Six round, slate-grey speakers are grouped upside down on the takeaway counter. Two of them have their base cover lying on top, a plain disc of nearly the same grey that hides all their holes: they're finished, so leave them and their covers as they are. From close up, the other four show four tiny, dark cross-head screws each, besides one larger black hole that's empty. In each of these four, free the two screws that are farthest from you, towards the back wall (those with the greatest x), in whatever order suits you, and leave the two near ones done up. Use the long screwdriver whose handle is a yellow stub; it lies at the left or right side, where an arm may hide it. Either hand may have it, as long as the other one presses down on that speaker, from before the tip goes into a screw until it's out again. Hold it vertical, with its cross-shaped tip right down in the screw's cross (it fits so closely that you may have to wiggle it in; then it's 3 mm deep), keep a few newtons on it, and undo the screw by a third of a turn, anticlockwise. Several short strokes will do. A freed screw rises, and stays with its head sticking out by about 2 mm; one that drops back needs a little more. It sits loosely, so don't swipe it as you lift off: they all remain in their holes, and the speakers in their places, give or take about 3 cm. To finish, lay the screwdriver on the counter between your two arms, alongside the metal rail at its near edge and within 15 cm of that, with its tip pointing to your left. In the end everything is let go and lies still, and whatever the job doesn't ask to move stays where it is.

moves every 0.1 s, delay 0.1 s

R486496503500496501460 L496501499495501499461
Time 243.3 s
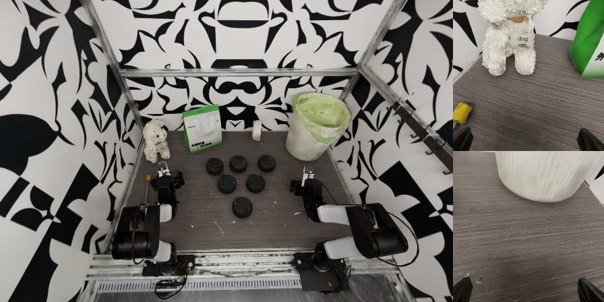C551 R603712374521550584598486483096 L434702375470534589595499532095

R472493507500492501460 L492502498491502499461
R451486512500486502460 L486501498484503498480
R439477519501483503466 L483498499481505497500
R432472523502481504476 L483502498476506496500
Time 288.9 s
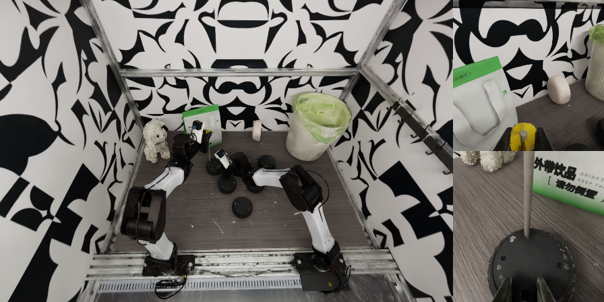C551 R492714394430550551559502580023 L484659403545507589589501455022

R503515494496499497500 L488498504503471496490
R503515494496499497500 L488498503502469496490
R503515494497499497500 L487498503502468496490
R503515494496499497500 L487498502502467495490
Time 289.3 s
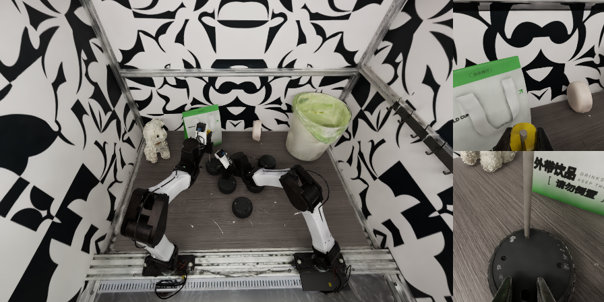C551 R492714394430550551559502580023 L484659403520506598598503479022

R503515494496499497500 L486498502502467494490
R503515494496499497500 L487498502502467494490
R503515494497499497500 L488498503502467494490
R503515494497499497500 L489497502502468494490
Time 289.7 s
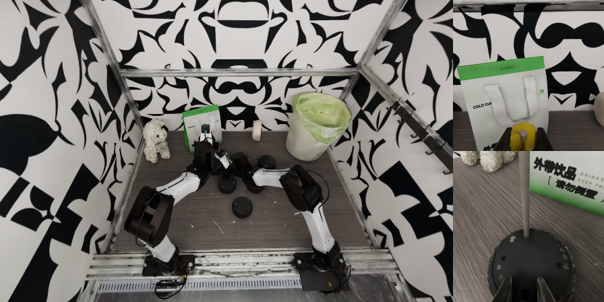C551 R492714394430550551559502580023 L483659403491505599600503509022

R503515494496499497500 L490497501502468494490
R503515494496500497500 L492498501503469493490
R503514494497499497500 L494497501504470493490
R503515494497499497500 L498497502504476493490
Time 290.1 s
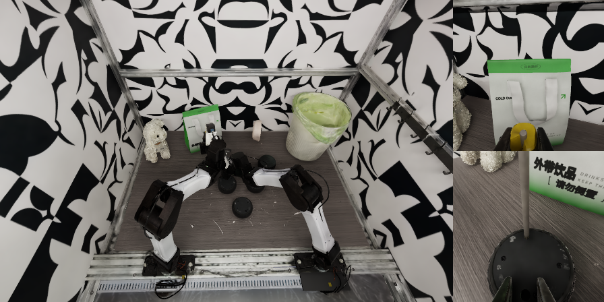C551 R492714394430550551559502580023 L482659403463505593593502537022

R503515494497499497500 L502496504505481493490
R503515494496499497500 L502490503507488492490
R503514494496499497500 L501483502510493491490
R503514494497499497500 L500467501512497489490
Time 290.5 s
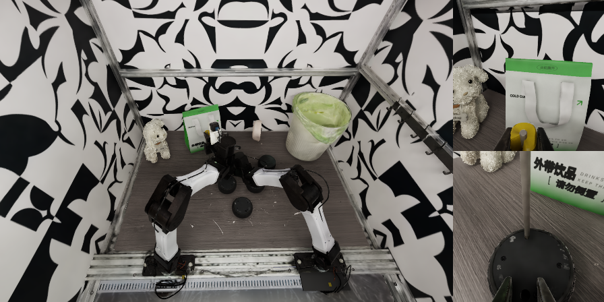C551 R492714394430550551559502580023 L482659403449506586586502551022

R503515494497499497500 L501450501515498488490
R503515494496499497500 L502449502514499488490
R503514494496499497500 L502452501513500489490
R503514494497499497500 L501463499511501491490
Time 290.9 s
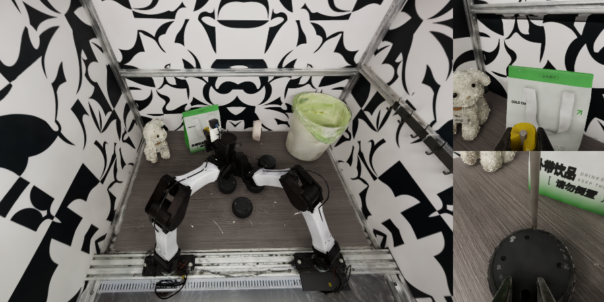C551 R492714394430550551559502580023 L482654404448504585585499553022

R503515494497499497500 L501469499510501491490
R503515494496499497500 L502471499510501491490
R503515494496499497500 L502470499511501491490
R503515494496499497500 L502469500512501490490
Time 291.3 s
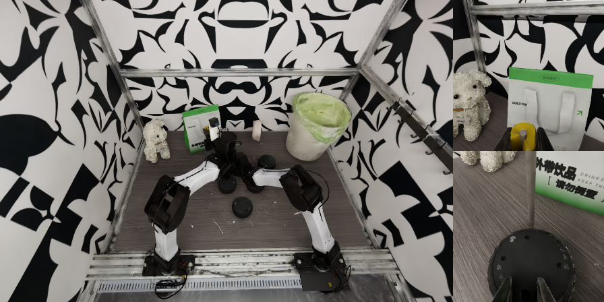C551 R492714394430550551559502580023 L482654404447505585585501553022

R503515494497499497500 L502468500512501490490
R503515494497499497500 L506468501512509491490
R503515494496499497500 L510472503510518493490
R503515494496499497500 L511484504507528498490
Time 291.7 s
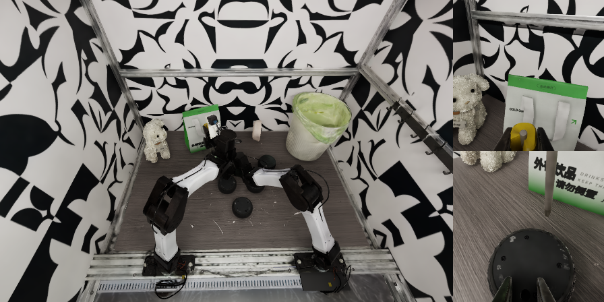C551 R492714394430550551559502580023 L483645403452501588587491548022

R503515494497499497500 L512499505504534502490
R503515494496499497500 L510511506501537506490
R503515494496499497500 L513513506500538507490
R503515494496499497500 L517510503501540508490
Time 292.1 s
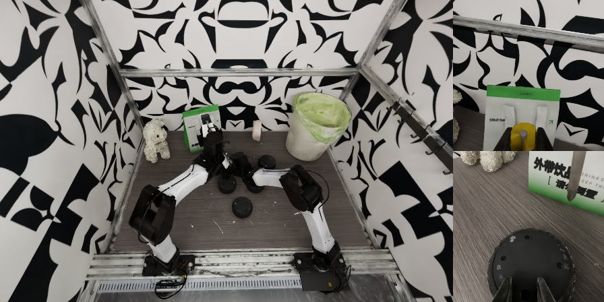C551 R492714394430550551559502580023 L482645403479499598597490520022

R503514494497499497500 L519507500502541507490
R503515494497499497500 L519507498503541507490
R503515494496499497500 L518508496503541507490
R503515494496500497500 L519510494503541507490
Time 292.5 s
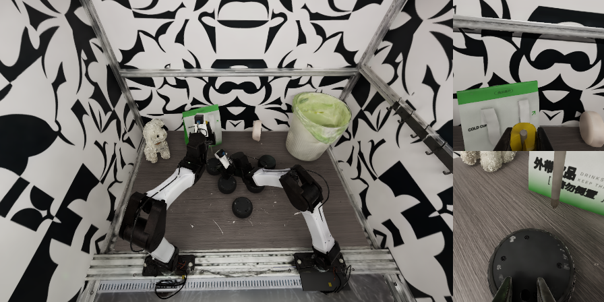C551 R492714394430550551559502580023 L482646404513499599599494487022

R503515494496500497500 L519510492503542507490
R503515494497499497500 L519510489503542507490
R503515494497499496500 L518512489503541507490
R503515494497499496500 L517515490502541507490
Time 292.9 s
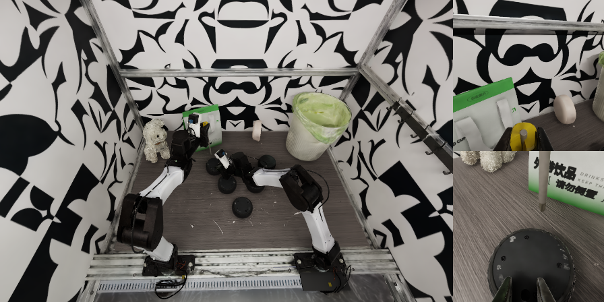C551 R492714394430550551559502580023 L482647403542500591591497458022

R503515494496499497500 L516516491502541507490
R503514494497499497500 L513517492502540507490
R503515494496499497500 L510519491501539507490
R503515494497499497500 L507526494500531505490
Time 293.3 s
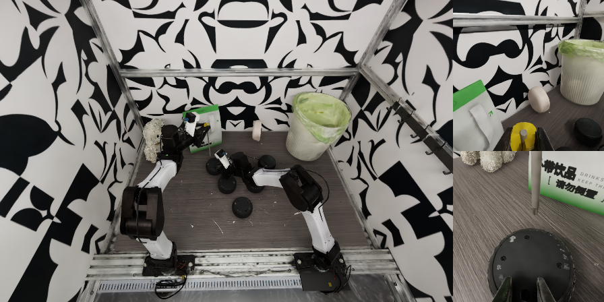C551 R492714394430550551559502580023 L484648402574501568568503426022

R503515494497499497500 L503533497498524504490
R503515494497499497500 L502531497498516503490
R503515494496499497500 L501523499498510502490
R504515494496499497500 L500514499500506501490
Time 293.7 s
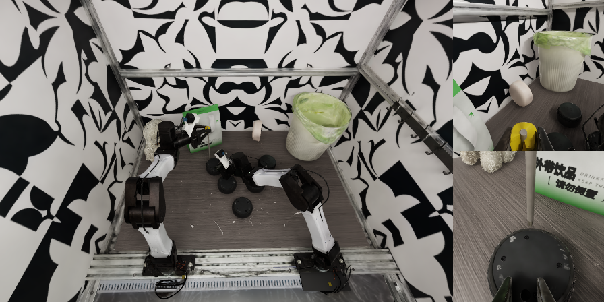C551 R492714394430550551559502580023 L484654401584504554554502416022

R503515494496499497500 L500510501500504501490
R503515494497499497500 L499510502500503501490
R503515494497499497500 L498510503
R503515494497499497500 L498511503
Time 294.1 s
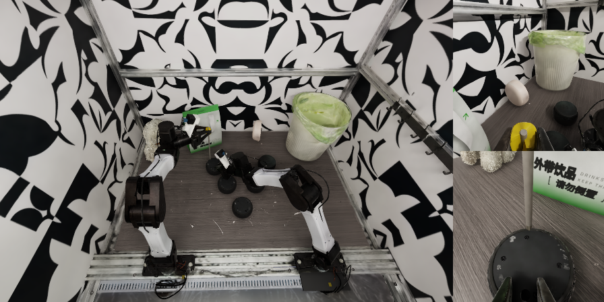C551 R492714394430550551559502580023 L485654401586504552552504414022

R503515494496499497500 L498509503
R503515494496499497500 L499505501
R503515494497499497500
R503515494497499497500
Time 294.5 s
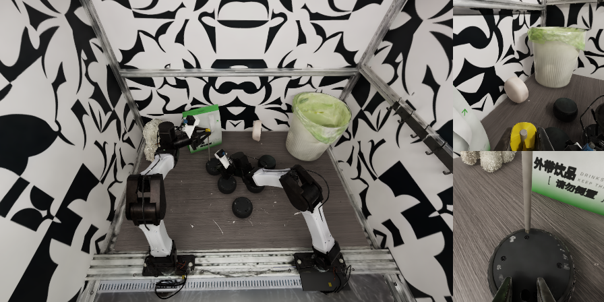C551 R492714394430550551559502580023 L484657401586505551551503414022

R503515494496499497500
R503515494496499497500
R503515494497499497500 L499503500
R503514494497499497500 L498506500499501498490
R503514494496499497500 L498507500
R503515494496499497500 L498508500
R503515494496499497500 L499508499
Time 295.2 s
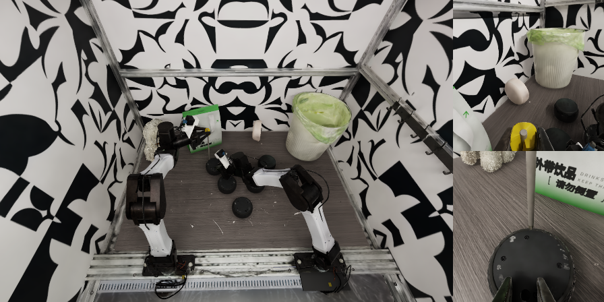C551 R492714394430550551559502580023 L484657402586504550550504414022

R503515494497499497500 L500507499
R503514495497499497500 L500507499497500499490
R503515494496499497500 L500508499497499499490
R503514494497499497500 L500509499497499499490
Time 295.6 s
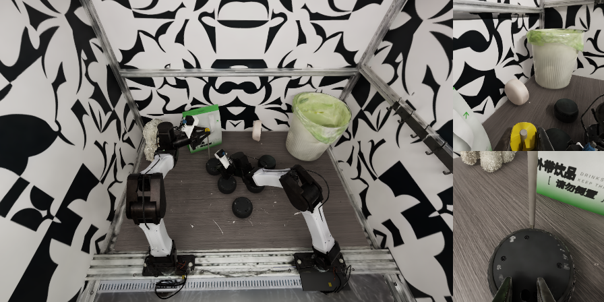C551 R492714394430550551559502580023 L484657401587503550550504413022

R503515494497499497500 L500510500497499499490
R503514494497499497500 L500512501495499500490
R503515494497499497500 L500516502493499500490
R503515495496499497500 L503513506491500500490
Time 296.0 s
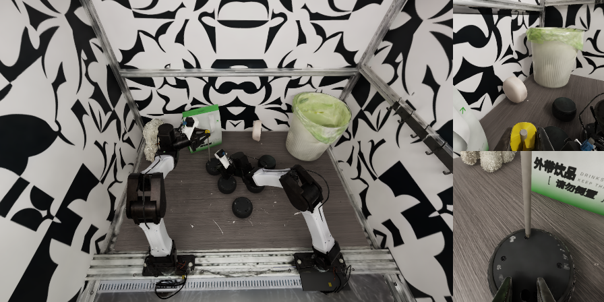C551 R492714394430550551559502580023 L484659401587504550550502413022

R503514494497499497500 L506511510489500501490
R503515494497499497500 L496508509492500496490
R503515494496499497500 L485506506496500492490
R503514494497499497500 L488511493501500494490
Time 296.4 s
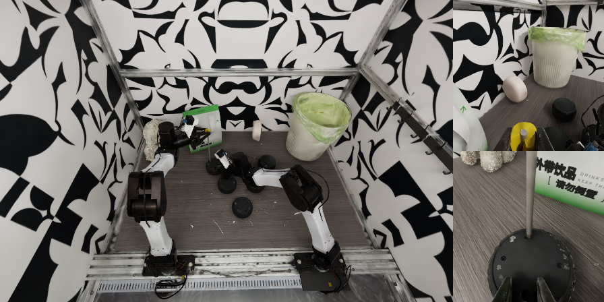C551 R492714394430550551559502580023 L482659403587503550550497413022

R503515494496499497500 L495516482505499499490
R503515494496499497500 L511521481502499507490
R503515494497499497500 L521527486496498513490
R503514494497499497500 L522523503488498513490
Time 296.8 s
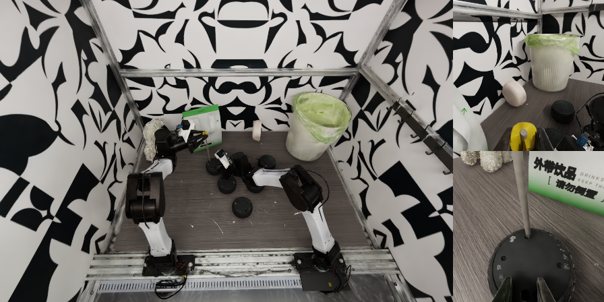C551 R492714394430550551559502580023 L483659398587499549549505413022

R503514495497499497500 L520519514482499510490
R503514494497499497500 L503512522482499502490
R503514495497499497500 L489505524486499494490
R503514495497499497500 L480505510494499490490
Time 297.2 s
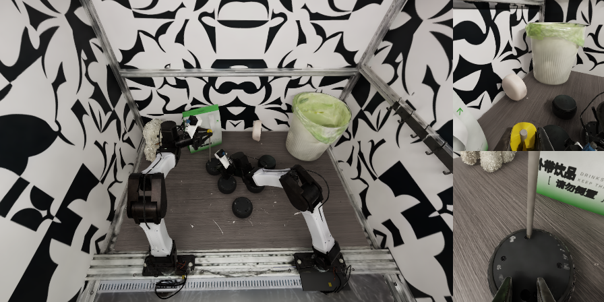C551 R492714394430550551559502580023 L485659403587508549550500413022

R503514495497499497500 L477505498501500489490
R503514495497500497500 L490512485505499495490
R503514495497499497500 L504519478507498502490
R503514494497499497500 L520523482500498510490
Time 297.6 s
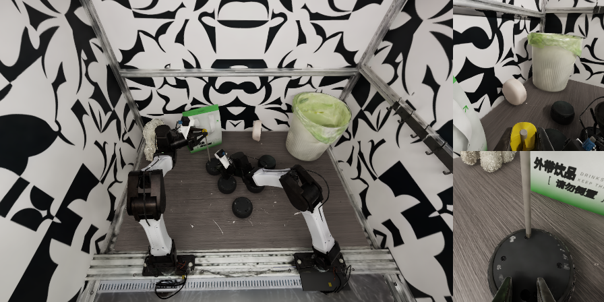C551 R492714394430550551559502580023 L481659400587498549549500413022

R503514494497499497500 L529527490493498515490
R503514495497499497500 L526522506486499512490
R503514495497499497500 L520516517481500507490
R503514494497499497500 L501512519483500500490
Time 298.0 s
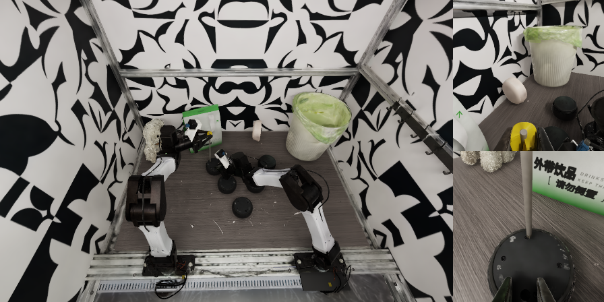C551 R492714394430550551559502580023 L487659401586507550550505414022

R503514495497499497500 L490510515487500495490
R503514495497499497500 L485507510491500493490
R503514495497500497500 L487506507493501494490
R503514495497500497500 L490507500497500496490
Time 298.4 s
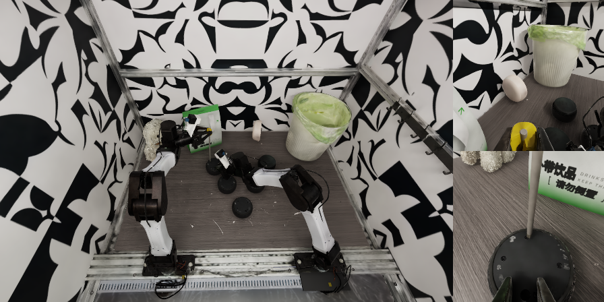C551 R492714394430550551559502580023 L484659404587505550550497413022

R503514495497499497500 L493508494500499498490
R503514495497499497500 L495509490502499499490
R503514494497499497500 L497509490503499500490
R503514494497499497500 L500508493501499502490
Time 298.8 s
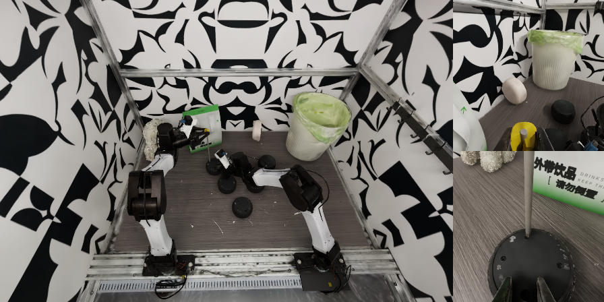C551 R492714394430550551559502580023 L482659402587501549549499413022

R503514495497499497500 L503506496
R503514495497499497500 L506505497499499504490
R503514495497499497500 L508504497499499504490
R503514495497499497500 L506504498499499504490
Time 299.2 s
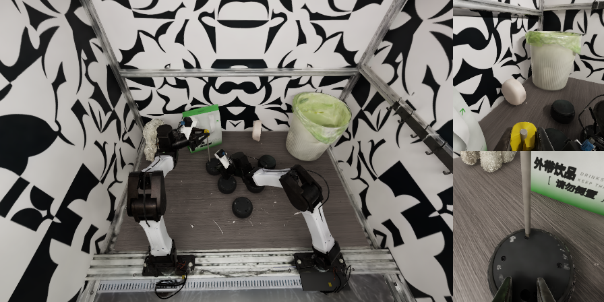C551 R492714394430550551559502580023 L483659401588501548548501412022

R503514495497499497500 L504504499499498503490
R503514495497499497500 L503504500498498502490
R503514495497499497500 L502504500498498502490
R503514494497499497500 L502504500498498502490
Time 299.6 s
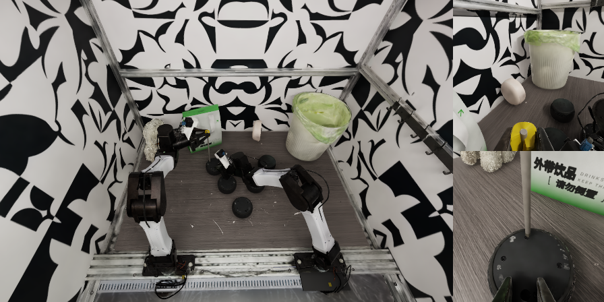C551 R492714394430550551559502580023 L483659401588501548548502412022

R503514495497499497500 L502504500498498502490
R503514495497499497500 L501504501498498502490
R503514494497499497500 L500504501498498501490
R503514495497500497500 L499504501
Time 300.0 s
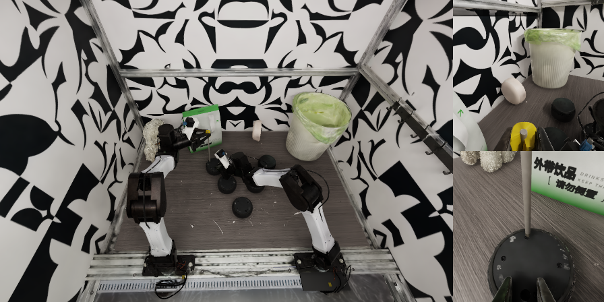C551 R492714394430550551559502580023 L484659401587503549549503413022

R503514495497499497500 L499504501
R503514495497499497500 L499504501
R503514495497499497500 L500504500
R503514494497499497500 L500504500
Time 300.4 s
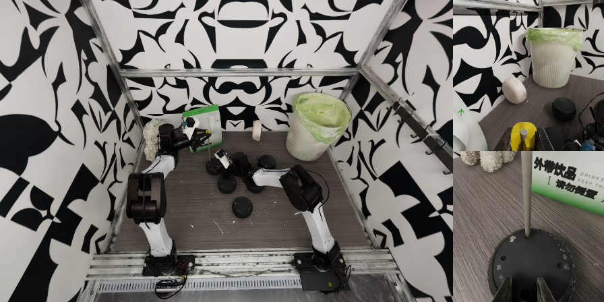C551 R492714394430550551559502580023 L484659401587503549549503413022

R503514494497499497500 L500504500
R503514495497500497500 L500503500
R503514495497499497500 L500503500
R503514495497499497500 L500504500
R503514495497499497500 L501501505497500501490
R503514495497499497500 L503498509497500502490
R503514495497499497500 L505498512495500503490
R503514495497500497500 L506499513495501503490
R503514495497500497500 L505499511496501502490
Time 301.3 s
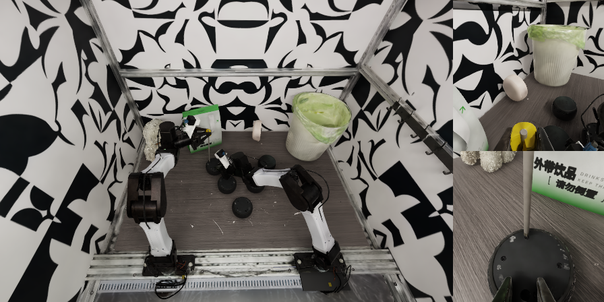C551 R492714394430550551559502580023 L485659403586508550550499414022

R503514495497499497500 L506499510497501502490
R503514495497499497500 L506499509497501502490
R503514494497499497500 L506499508498501502490
R503514495497499497500 L505498506
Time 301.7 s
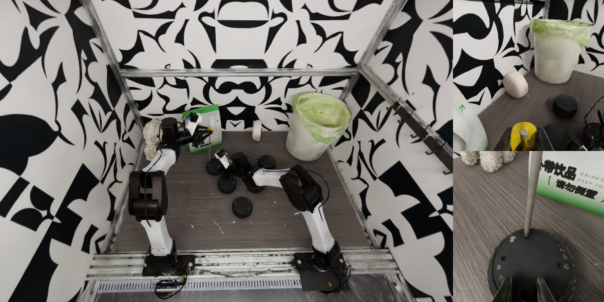C551 R492714394430550551559502580023 L486659406586512550551497414022

R503514495497499497500 L503498503
R503514495497499497500 L502498503
R503514495497499497500 L502498502
R503514494497499497500 L502498502
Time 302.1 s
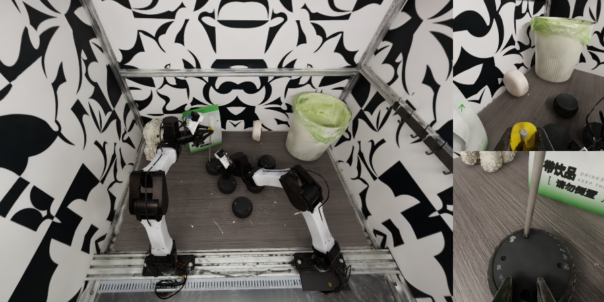C551 R492714394430550551559502580023 L487659406585513550551497414022

R503514494497499497500 L501498501
R503514494497499497500 L501498501
R503514495497499497500 L501498501
R503514495497499497500 L501498501
R503514494497499497500 L501498501
R503514494497499497500 L501498501
R503514495497499497500 L501498501
R503514495497499497500 L501498500
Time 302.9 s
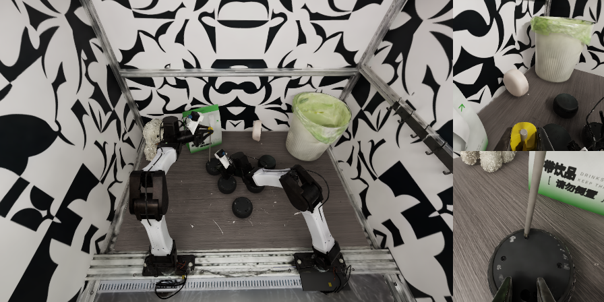C551 R492714394430550551559502580023 L487659406585513550551496414022

R503514495497499497500 L501498500
R503514495497499497500 L501498500
R503514494497499497500 L501498500
R503514495497500497500 L501498500
R503514495497499497500 L501498500
R503514495497499497500 L500498500
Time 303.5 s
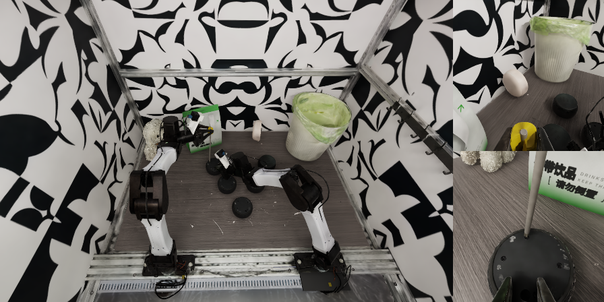C551 R492714394430550551559502580023 L487659406586513550550497414022

R503514495497499497500 L500498500
R503514495497499497500
R503514495497499497500
R503514495497499497500
R503514495497499497500
R503514495497499497500
R503514495497499497500
R503514495497499497500
R503514495497499497500
R503514495497499497500
R503514494497499497500
R503514495497499497500
R503514495497499497500 L501500501500500500490
R503514495497500497500 L502501501
R503514495497500497500 L502501501
R503514495497499497500 L502501502
R503514495497499497500 L502501502
R503514494497499497500 L502501502
R503514495497499497500 L500500500501499499490
R503514495497500497500 L497500498
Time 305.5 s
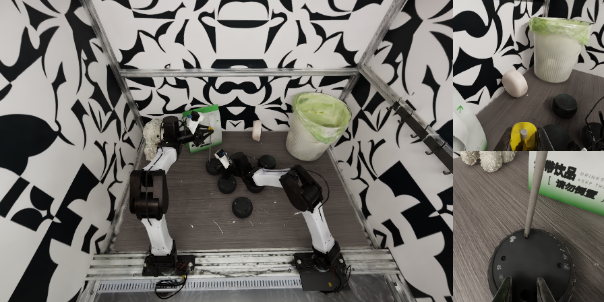C551 R492714394430550551559502580023 L487659406586512549550496414022

R503514495497499497500 L496500495503499498490
R503514495497499497500 L495500493504500498490
R503514495497499497500 L495500490505500498490
R503514495497499497500 L494500489504500498490
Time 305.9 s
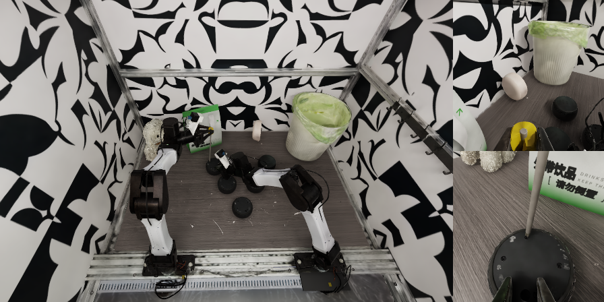C551 R492714394430550551559502580023 L487659405587508549549499413022

R503514494497499497500 L492500488504499498490
R503514495497499497500 L491500489503499498490
R503514495497499497500 L491500490503499498490
R503514494497499497500 L492500491502499498490
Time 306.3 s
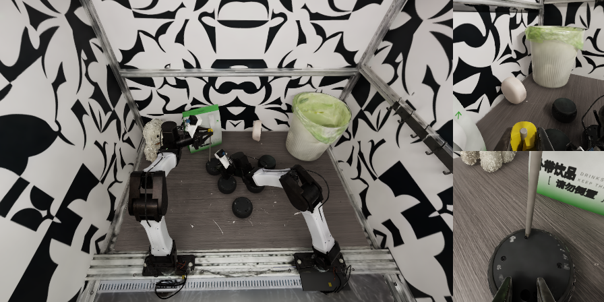C551 R492714394430550551559502580023 L486659403587504549549502413022

R503514495497499497500 L493501493
R503514495497499497500 L494501495
R503514495497499497500 L495501496
R503514494497499497500 L495501496
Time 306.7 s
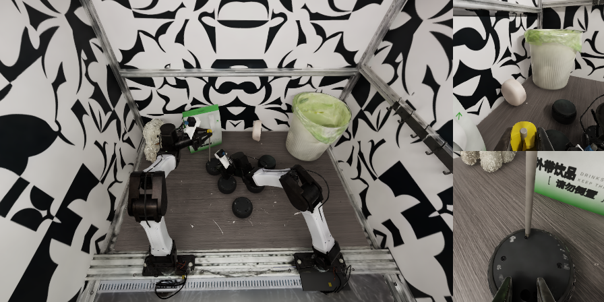C551 R492714394430550551559502580023 L486659402587502549549503413022

R503514494497499497500 L495501496
R503514495497500497500 L495501496
R503514495497499497500 L495501497
R503514495497499497500 L496501498
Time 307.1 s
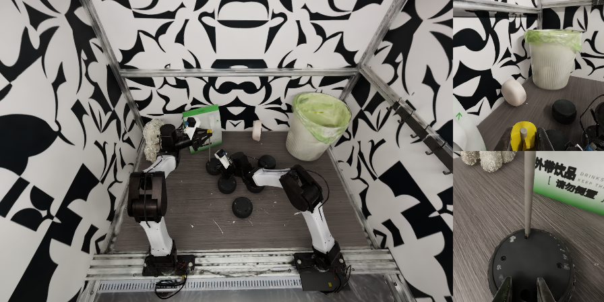C551 R492714394430550551559502580023 L485659401587502549549504413022

R503514495497500497500 L497501499
R503514495497500497500 L497502500
R503514495497499497500 L497501500
R503514495497499497500 L498501500
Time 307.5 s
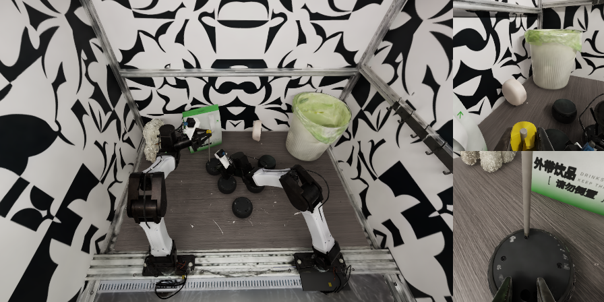C551 R492714394430550551559502580023 L485659401587502549549504413022

R503514495497499497500
R503514494497499497500
R503514495497499497500
R503514495497500497500
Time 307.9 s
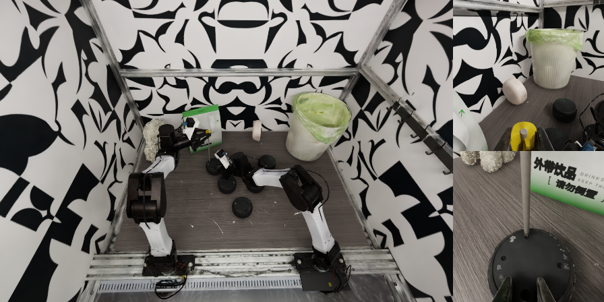C551 R492714394430550551559502580023 L484659401587502550550503413022

R503514495497499497500
R503514495497499497500
R503514495497499497500
R503514494497499497500
R503514495497500497500
R503514495497499497500
R503514495497499497500
R503514495497499497500
R503514495497499497500
R503514494497499497500
R503514495497499497500
R503514495497500497500 L504500505497500501490
R503514495497499497500 L507499508496500502490
R503514494497499497500 L508499509496501503490
R503514495497499497500 L508500510496501503490
R503514495497499497500 L509500511497501503490
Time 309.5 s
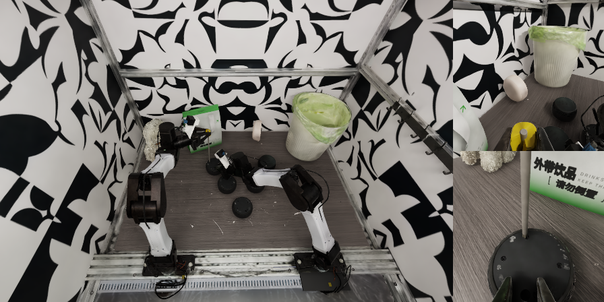C551 R492714394430550551559502580023 L484659403586507551551499414022

R503514495497499497500 L509500511498501503490
R503514495497499497500 L510500510498501503490
R503514494497499497500 L511500509498502503490
R503514495497499497500 L511500509499502502490
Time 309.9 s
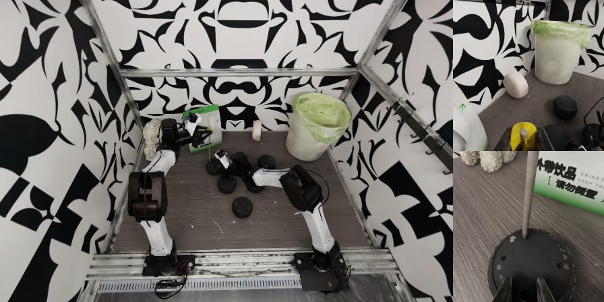C551 R492714394430550551559502580023 L486659405585511551552496414022

R503514495497500497500 L509499506
R503514495497499497500 L508499504
R503514495497499497500 L507499503
R503514495497499497500 L507499502
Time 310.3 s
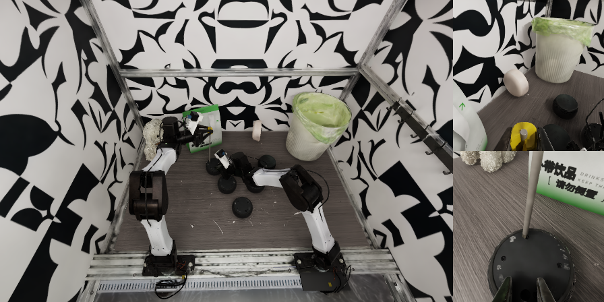C551 R492714394430550551559502580023 L486659406585513551552495415022

R503514495497499497500 L507499502
R503514494497499497500 L507499502
R503514494497499497500 L506499501
R503514495497499497500 L504499500
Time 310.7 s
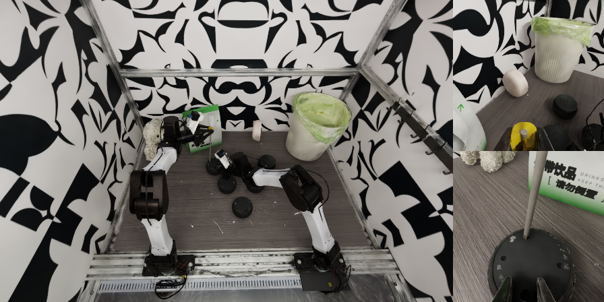C551 R492714394430550551559502580023 L487659407586513550551495414022

R503514495497499497500 L503499499
R503514495497499497500 L502499499
R503514495497500497500 L501499499
R503514495497499497500
